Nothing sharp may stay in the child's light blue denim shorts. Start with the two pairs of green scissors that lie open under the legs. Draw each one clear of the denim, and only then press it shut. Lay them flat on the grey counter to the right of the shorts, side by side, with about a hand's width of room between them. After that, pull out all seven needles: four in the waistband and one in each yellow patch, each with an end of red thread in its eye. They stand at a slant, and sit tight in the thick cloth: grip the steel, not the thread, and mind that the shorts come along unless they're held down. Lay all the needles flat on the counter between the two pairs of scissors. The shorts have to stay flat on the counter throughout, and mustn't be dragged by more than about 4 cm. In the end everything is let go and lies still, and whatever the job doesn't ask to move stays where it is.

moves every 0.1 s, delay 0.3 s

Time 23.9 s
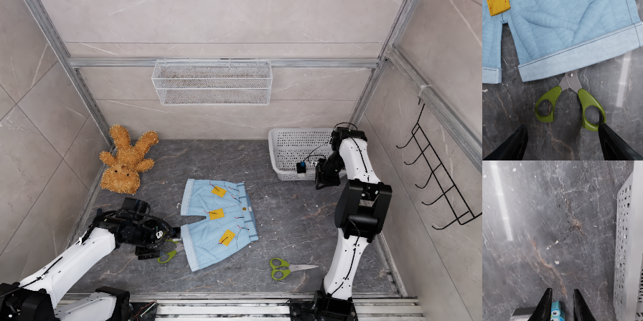C550 R574693375481598502509500600023 L436709329532592521508520402074

L498518502491502502500
L498518502491502502500
L499515504493502502500
L500509507495503501500
L501509507495503501500
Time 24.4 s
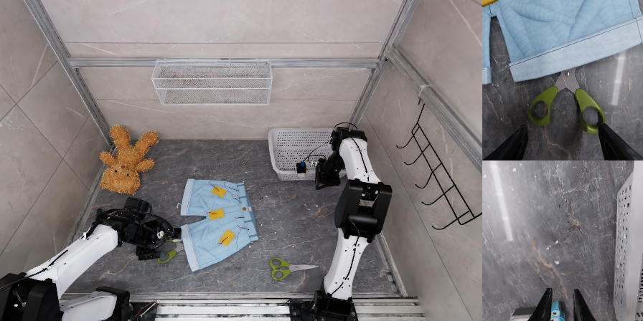C550 R574693375481598502509500600023 L435715328530595513508511401074

L501508507495502501500
L501504507
L501503507498502500500
L501503506497502500500
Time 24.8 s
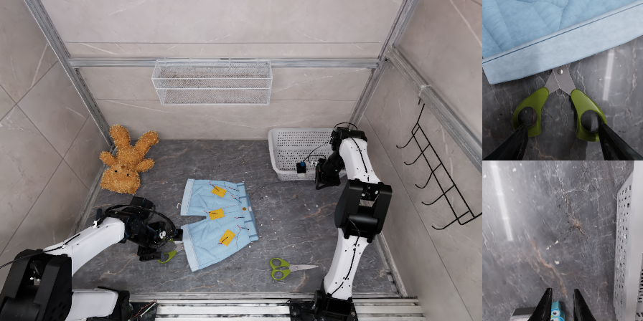C550 R574693375481598502509500600023 L435719328529596506505504400074

L501505506496502500500
L501506505496502501500
L501503505
L501500504
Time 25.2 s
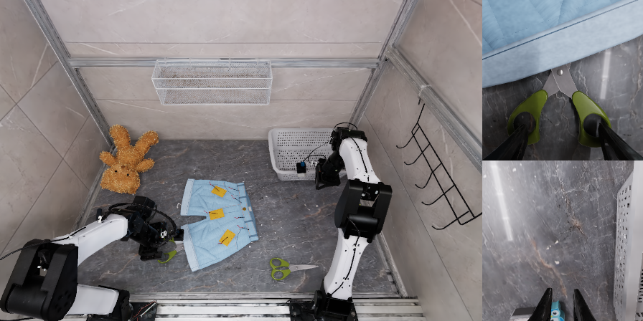C550 R574693375481598502509500600023 L435721329529596502504501400074

L501498504
L501498503
L501498503
L501498503
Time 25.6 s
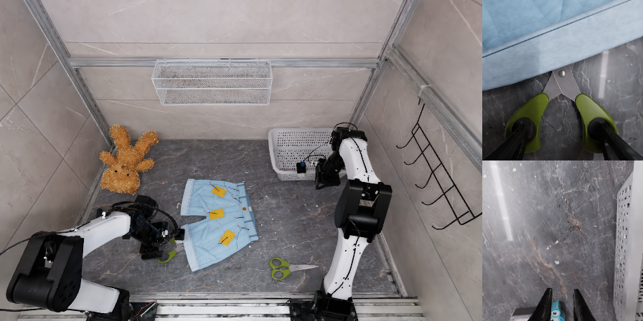C550 R574693375481598502509500600023 L435722329528596501503500400074

L501499502
hold
L500500498
L499500498
hold
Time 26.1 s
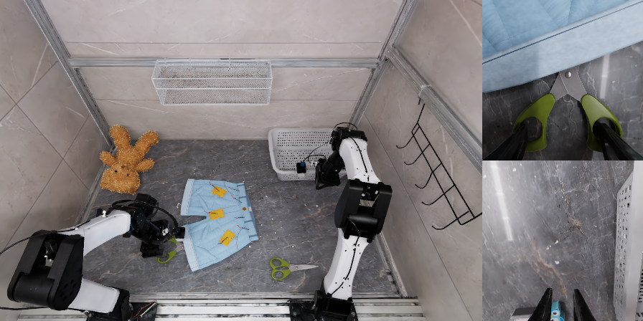C550 R574693375481598502509500600023 L435722331529596501503500400074

hold
hold
hold
L492500499
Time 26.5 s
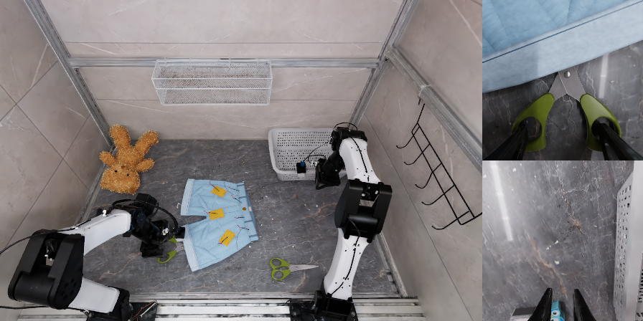C550 R574693375481598502509500600023 L435722330528596500503499400074

L484500499
L475500498
L468500497
L466500495
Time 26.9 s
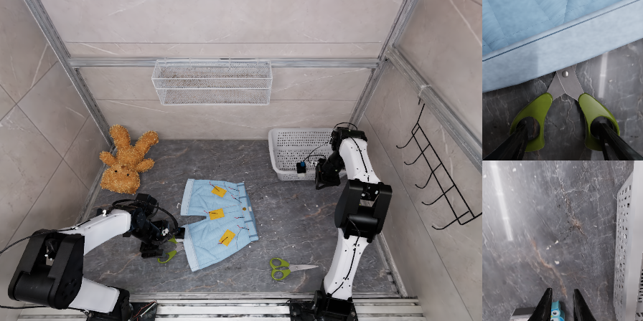C550 R574693375481598502509500600023 L433722330528596500503499400074

L466500494500503500500
L466500494500504500500
L467500494500505500500
L471500495500505500500
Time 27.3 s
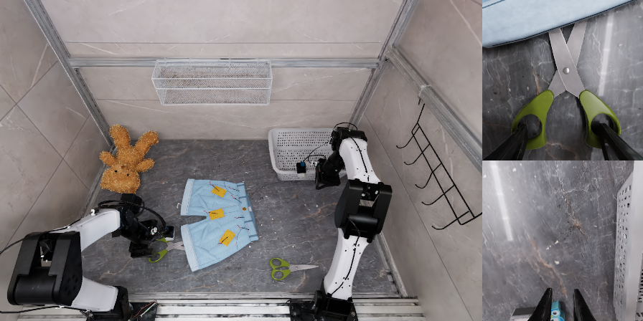C550 R574693375481598502509500600023 L423722330528596501506499400074

L476500495499505500500
L486502495499505500500
L493504495499504500500
L498504494499503500460
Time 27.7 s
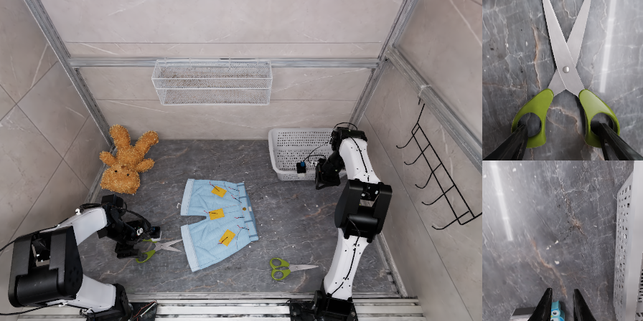C550 R574693375481598502509500600023 L413722330529596502505500400074

L499503495499501501460
L499503495499500501460
L498503495499500501464
L499503496499500501473
